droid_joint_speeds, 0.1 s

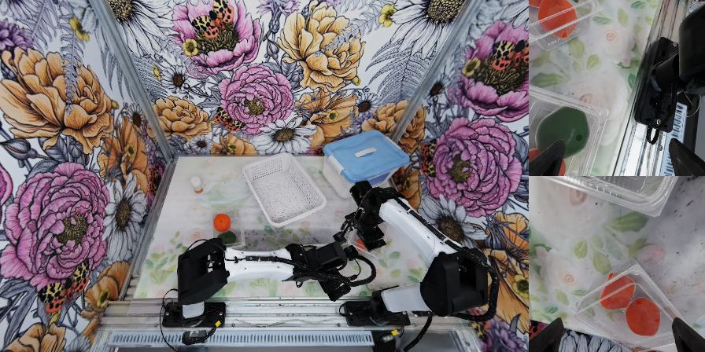R joints 12 83 63 -73 6 -99, 223 -278 125, -2 -11 -99, 94 33 -6, 94. L joints -76 104 71 -17 7 -13, 88 -166 119, 3 -65 -76, -92 -32 24, 93. Camera -120 74 891, 64 0 -77, 0 -100 0

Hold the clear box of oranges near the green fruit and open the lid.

[-0.26, 0.09, 0.20, -0.23, -0.13, 0.36, 0.00, 0.04, 0.11, 0.15, -0.06, 0.02, 0.06, 0.00]
